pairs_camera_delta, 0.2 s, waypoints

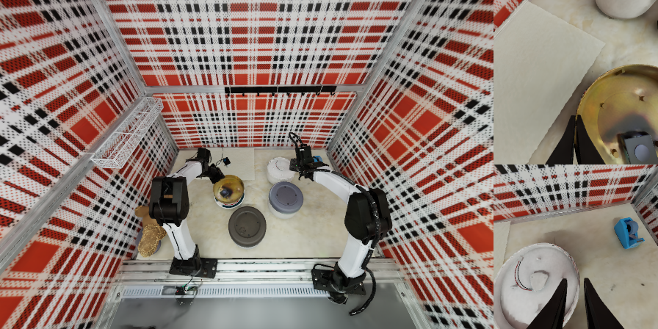R 289 -1 851, 13 -10 99, 98 15 -11, 24. L -142 72 871, 47 29 84, 53 67 -53, 4. Camera 796, -1 -64 -77

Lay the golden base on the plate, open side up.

R: position x=+4 y=+15 z=+8 rotation rx=-2.4 ry=+0.3 rz=-0.3 grip=-1 | L: position x=+3 y=+6 z=+1 rotation rx=-0.4 ry=+2.2 rz=-0.5 grip=-4
